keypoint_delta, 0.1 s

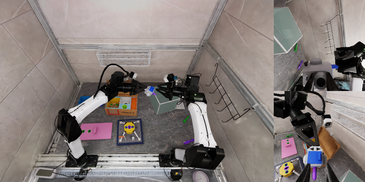R 138 507 453, -87 23 43, 43 -7 90, 26. L 52 542 484, 97 21 15, 23 -95 -20, 19. Camera 905, 1 76 65, 100 -1 0

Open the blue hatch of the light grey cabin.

R500500500498500496502500504 L500500500495518504505481496
